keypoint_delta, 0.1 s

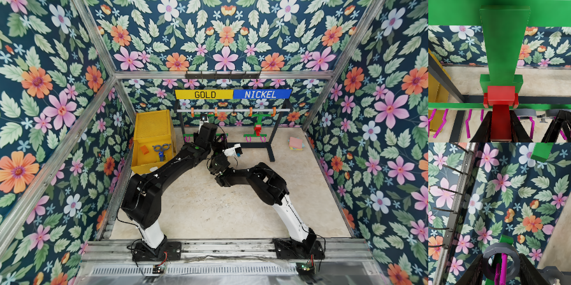R 53 695 601, 26 -14 95, 31 95 6, 40. L -41 638 587, -1 44 90, 100 -1 2, 16. Camera 886, 0 77 63, 100 0 0

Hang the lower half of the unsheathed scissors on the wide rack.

R500503510498513504491490502 L501499499488503498513502499
